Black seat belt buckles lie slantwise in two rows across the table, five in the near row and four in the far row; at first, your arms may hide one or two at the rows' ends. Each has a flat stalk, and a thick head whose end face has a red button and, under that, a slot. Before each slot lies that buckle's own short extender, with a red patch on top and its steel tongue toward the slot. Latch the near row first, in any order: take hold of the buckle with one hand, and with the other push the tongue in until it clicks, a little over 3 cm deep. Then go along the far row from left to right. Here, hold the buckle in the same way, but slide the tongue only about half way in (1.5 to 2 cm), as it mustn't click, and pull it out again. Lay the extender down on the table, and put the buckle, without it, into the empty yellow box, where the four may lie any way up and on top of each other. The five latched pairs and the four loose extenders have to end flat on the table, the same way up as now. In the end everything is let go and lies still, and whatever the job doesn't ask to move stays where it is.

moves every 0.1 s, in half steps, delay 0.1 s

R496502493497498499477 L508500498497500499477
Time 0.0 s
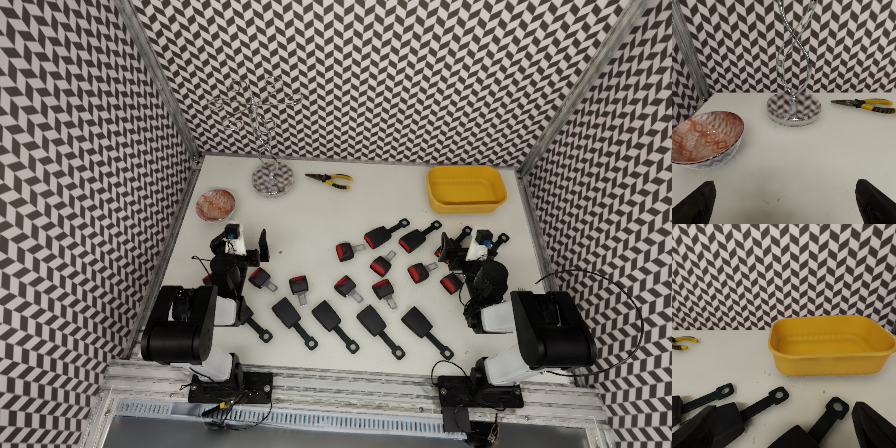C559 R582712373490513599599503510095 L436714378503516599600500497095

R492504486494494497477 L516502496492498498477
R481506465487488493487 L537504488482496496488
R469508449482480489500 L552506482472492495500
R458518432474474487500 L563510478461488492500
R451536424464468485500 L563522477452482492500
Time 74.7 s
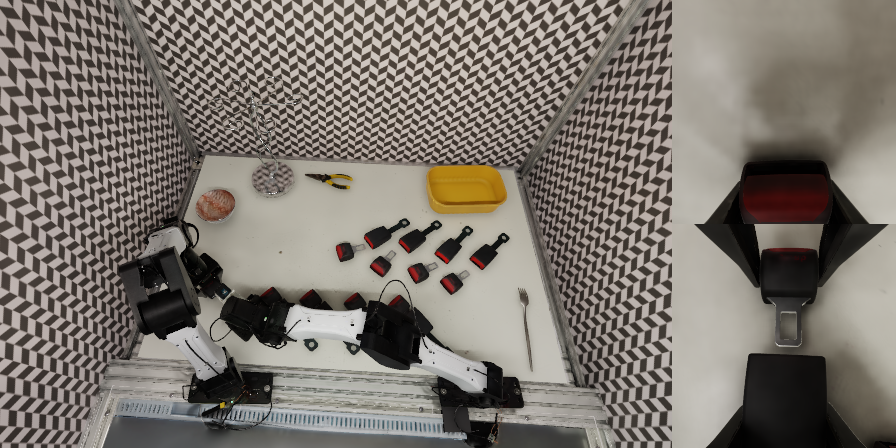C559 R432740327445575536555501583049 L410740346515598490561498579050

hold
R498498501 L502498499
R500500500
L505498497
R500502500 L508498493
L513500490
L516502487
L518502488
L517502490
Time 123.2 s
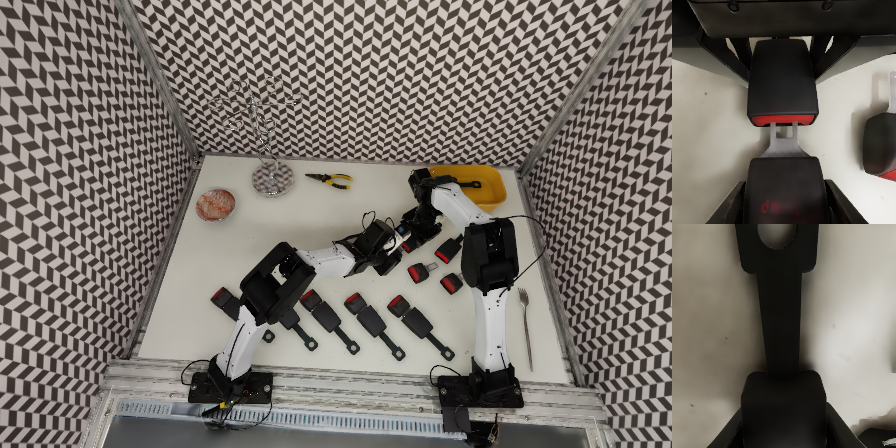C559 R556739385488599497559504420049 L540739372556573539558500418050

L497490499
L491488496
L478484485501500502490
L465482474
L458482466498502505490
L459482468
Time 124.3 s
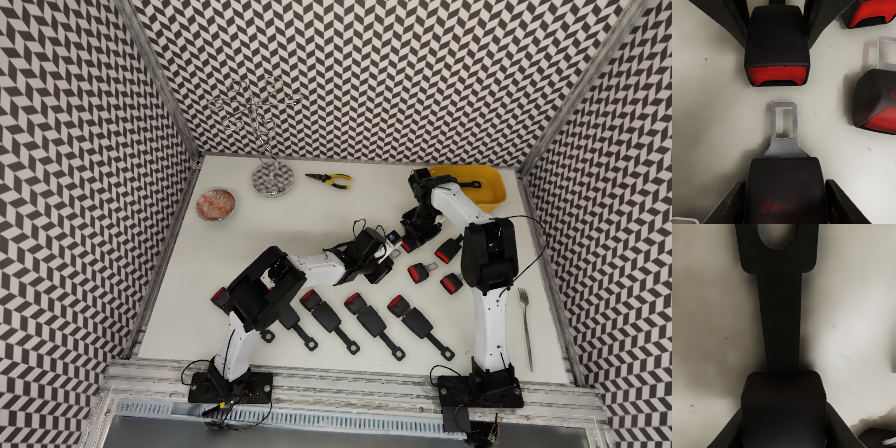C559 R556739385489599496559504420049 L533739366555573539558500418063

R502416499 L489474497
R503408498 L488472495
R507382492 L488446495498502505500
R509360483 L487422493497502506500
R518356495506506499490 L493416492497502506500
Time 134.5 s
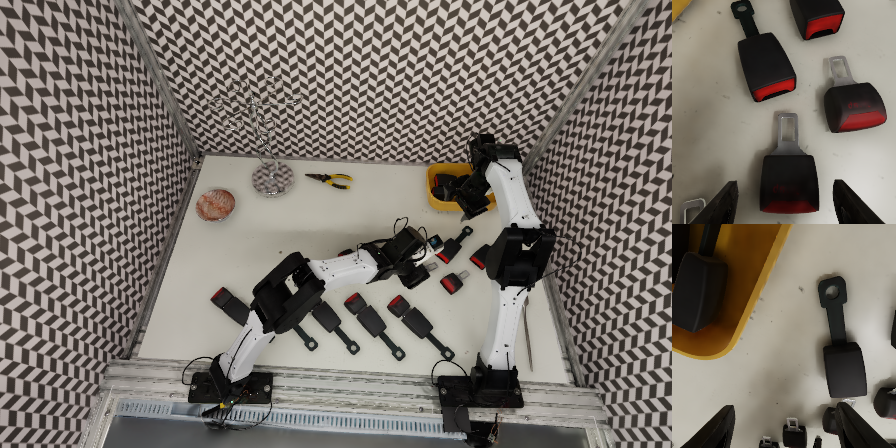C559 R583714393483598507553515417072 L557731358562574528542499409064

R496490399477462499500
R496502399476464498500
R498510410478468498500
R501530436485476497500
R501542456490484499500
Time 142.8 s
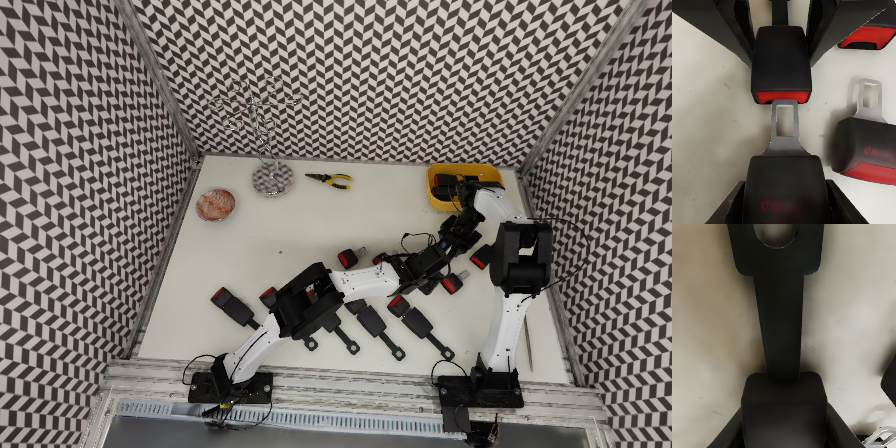C559 R582739377484598489570503429049 L564736357547576544570498428050

L492520502498498505490
L492518502
L494512501
L496506500
L497506499
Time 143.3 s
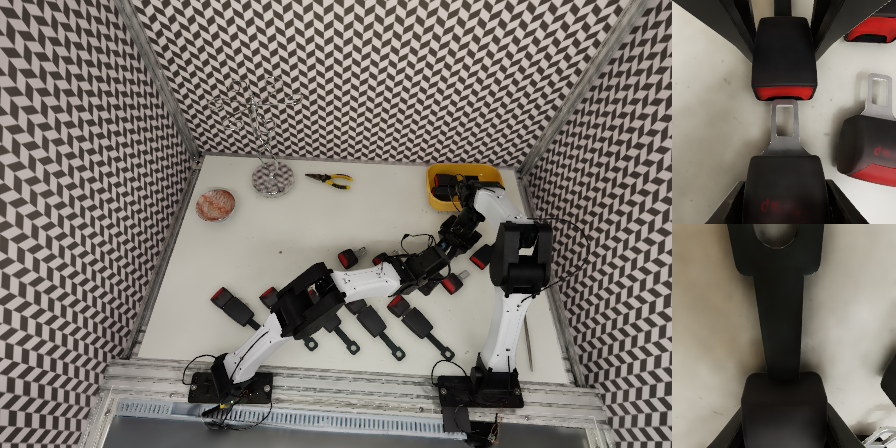C559 R582739377484598489570503429049 L563738357545577544570500429050

L497506499
L497504499
L499504498
L499504498
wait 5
L500504500
L500508500
R500498500 L502508503
L506506506
L510500510502500499490
L513494516
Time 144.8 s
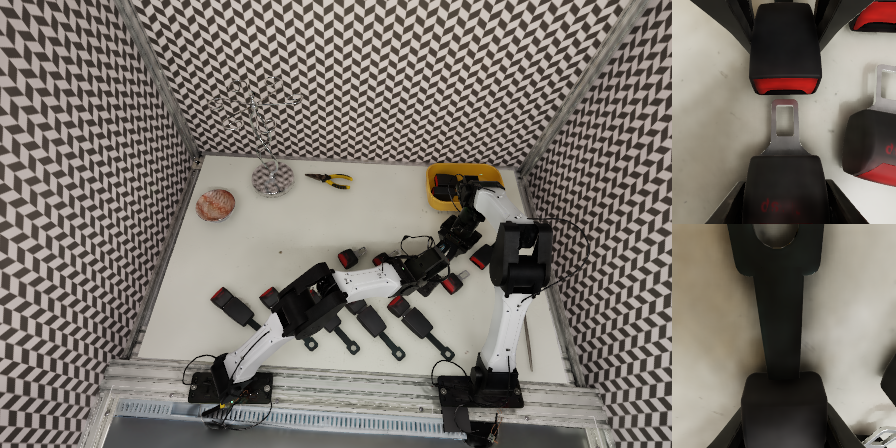C559 R582739377484598489571503429049 L563740357545578544570500429050

L514496517
L512496518501498497490
L509496516
L509496516
R498500497 L505496513
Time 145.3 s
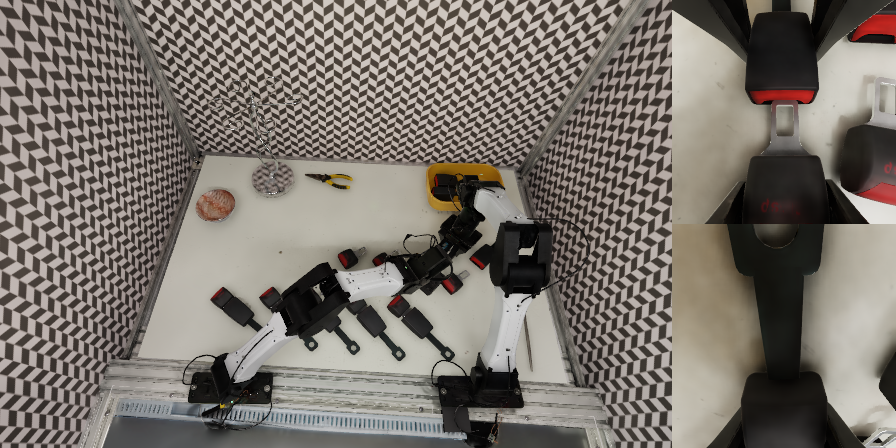C559 R583739378486598490571503429049 L566740359545577544570500429050

R497500495 L505496513
R497500495 L502496512
R497500495 L502496512
R497500495 L501496511
R497500495 L501496511
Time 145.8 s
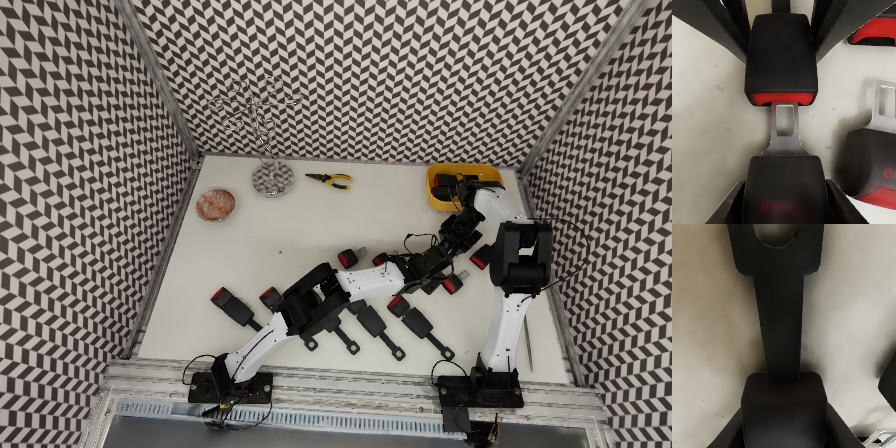C559 R583739378486598490571503429049 L566740359545577544570500429050

R497500495 L501498511
R499500494 L500498509
R500500496 L500498504
R500500496
R500500496 L500498496
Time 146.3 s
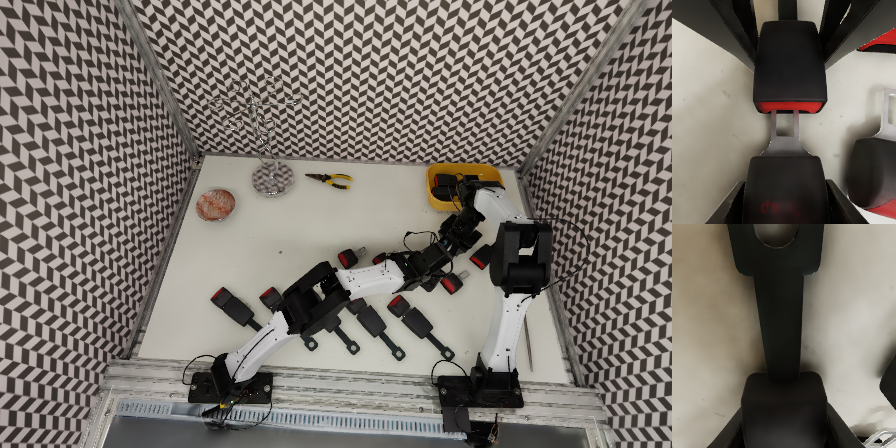C559 R582739378485598490571503429049 L566740361545577545571499429050

R500500496 L502498495
R500500496 L501498497
R500500496 L501498497
R500500496 L501498497
R500500496
L501498497
hold
L502496499
R499500498 L504496500502500499490
L509494504503500498490
R500500500 L514492508504502495490
L514492508504502495490
L513492511507500496490
R503500505 L513492511507500496490
R503500505 L511492512507500496490
R503500505 L511492512507500496490
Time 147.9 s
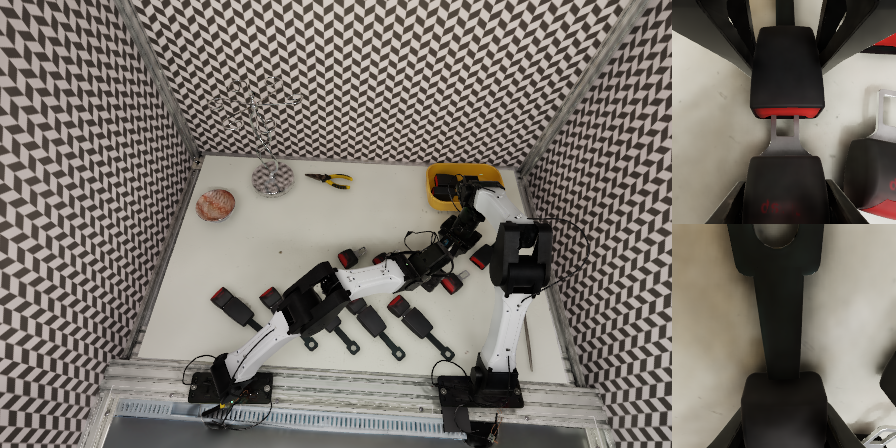C559 R582739377485598489570503429049 L567740361546577544570499429050

R503500505 L510492510507500496490
R503500505 L510492510507498496490
R501500506 L507494508505498497490
R501500506 L504496507
R501500506 L503494505
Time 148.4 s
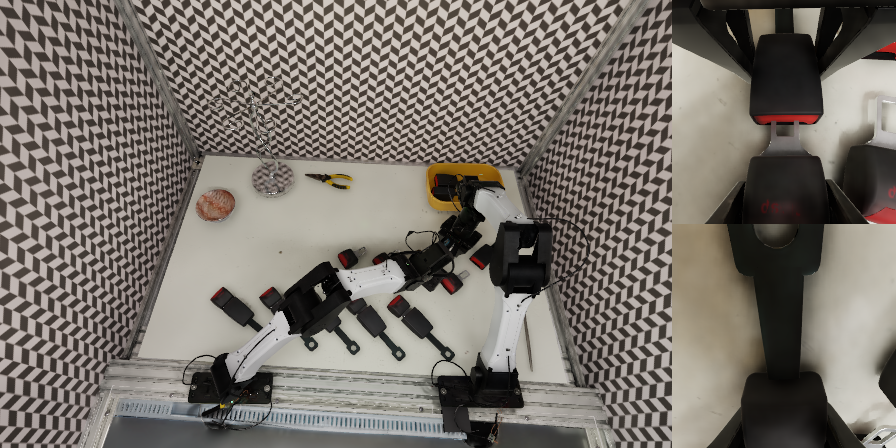C559 R582739377485598489570503429049 L568739361547576545570500429050

R502500503 L503494505
L502494503
L502494503
L504494503
L504494503
L502494503
L501494502
L501494502
L501494502
L501494502
L501496502
L498490497
L493486492
L480482481500500500490
L469480469
L459480459497502502490
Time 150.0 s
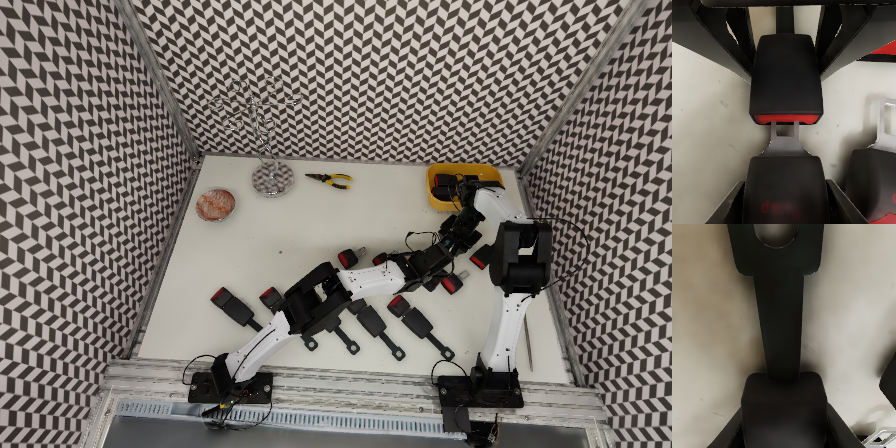C559 R582739377484598489570503429049 L567740361547575547571500429050

L456480458496500505490
L468484463495502503490
L479492466495502503490
R501488502 L485496469494502501515
R501476502 L485496474494502501515
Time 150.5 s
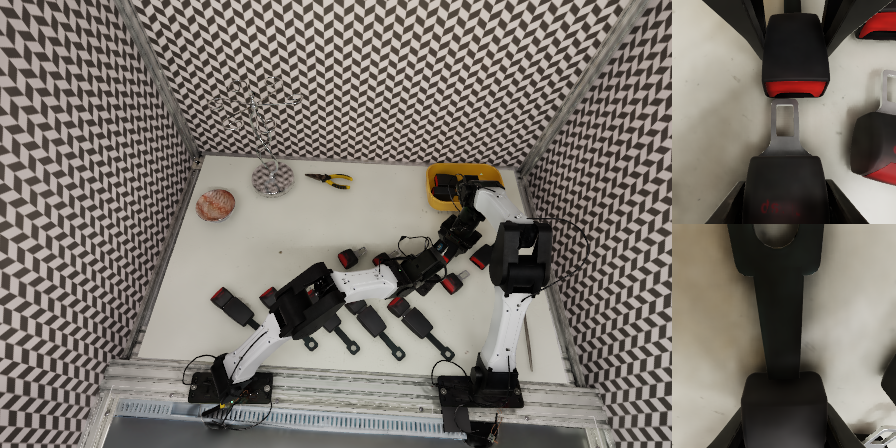C559 R582739377484598489570503429049 L562740358545575548571502430052

R501446502 L487482477494502501512
R500418504 L485474477493502504500
R501416506 L485474477491502505500
R501390502503500501490 L484448475491502505500
R501364497 L484422475490502506500
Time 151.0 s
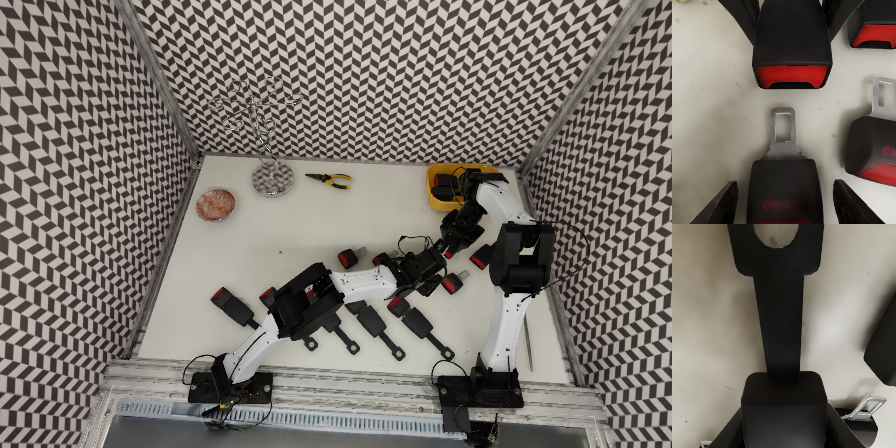C559 R582731378484598487570502429049 L562737359547574549571501430064

R503356510513504502490 L487410473491504505500
R504374516518510504490 L491410471493504504500
R508416530518520508490 L505448463497508502500
R513440557520528512490 L520488454498510501500
R509460552518524511490 L514514455497510504500
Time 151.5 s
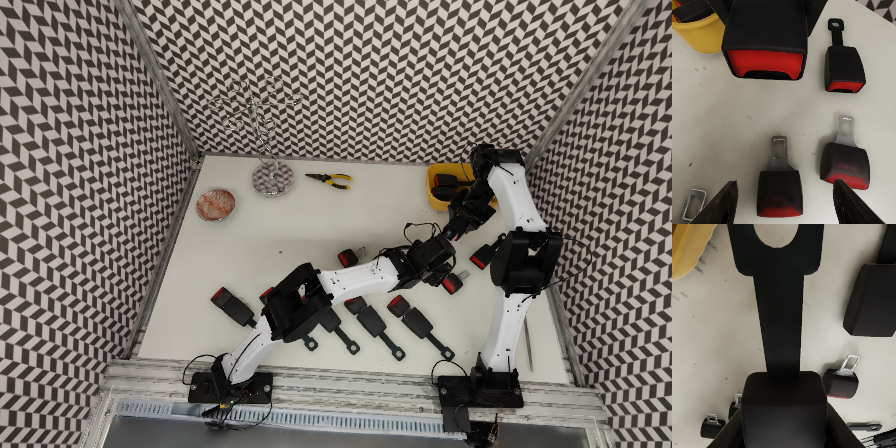C559 R584710384483599499566511426049 L566720358551569551571500429064

R507488562516526512490 L535520455503512496500
R504502569512528514490 L554528461509514491500
R504500573514528513490 L553536464508514493500
R509494586524532514490 L549558464507516496500
R512488587528534514490 L543566467505514497500
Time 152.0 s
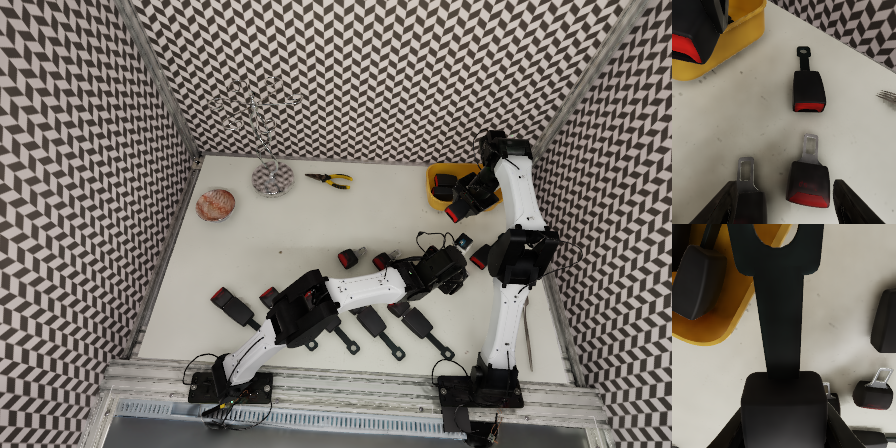C559 R586710396479597509553519417049 L577719353561560552566499425064

R508484576529528511490 L530552476503512498500
R509484591535528513490 L516558480501510502500
R509484603539532513490 L504566479499508507500
R509486594535526513490 L498566480496506509500
R512486603539528513490 L492570477493506513500
